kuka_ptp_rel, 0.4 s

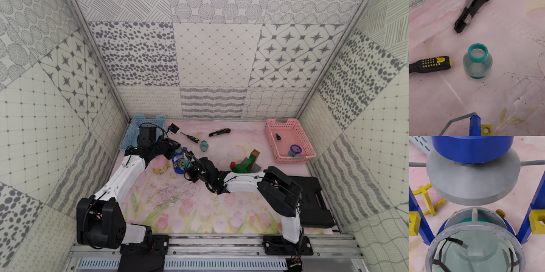R joints 56 115 67 19 9 4, 331 132 93, 61 62 -50, 72 -70 0, 47. L joints -7 80 62 -24 28 25, 379 183 213, 59 -57 -58, -69 -72 0, 6. Camera -112 59 886, 63 0 -77, 1 -100 1

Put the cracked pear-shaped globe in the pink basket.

R: PTP_REL {A1 0.01, A2 -0.22, A3 0.00, A4 -0.67, A5 0.04, A6 -0.12}
R: GRIP(42.4)
L: PTP_REL {A1 0.10, A2 0.39, A3 -4.50, A4 4.75, A5 0.07, A6 0.10}
L: GRIP(0.0)
